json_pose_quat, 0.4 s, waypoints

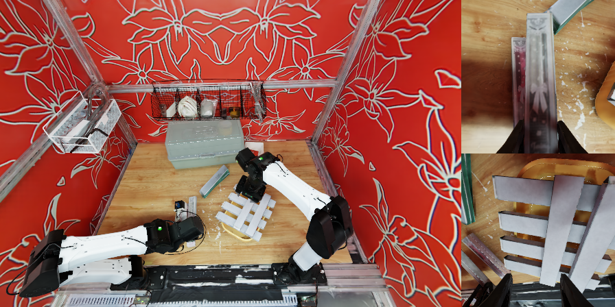R 248 -116 166, 6 21 -98, -45 -87 -21, 48. L 164 112 91, 57 -11 -82, 8 -98 18, 32. Camera -134 -63 859, 67 0 -74, -3 -100 -3
{"right": {"position": [0.248, -0.116, 0.166], "rotation": [0.108, -0.966, 0.236, -0.005], "gripper": 0.048}, "left": {"position": [0.164, 0.112, 0.091], "rotation": [0.076, 0.951, 0.066, 0.292], "gripper": 0.032}}

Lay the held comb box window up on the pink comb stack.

{"right": {"position": [0.243, -0.128, 0.134], "rotation": [-0.003, -0.963, 0.270, 0.005], "gripper": 0.049}, "left": {"position": [0.165, 0.131, 0.070], "rotation": [-0.030, 0.945, 0.068, 0.319], "gripper": 0.025}}
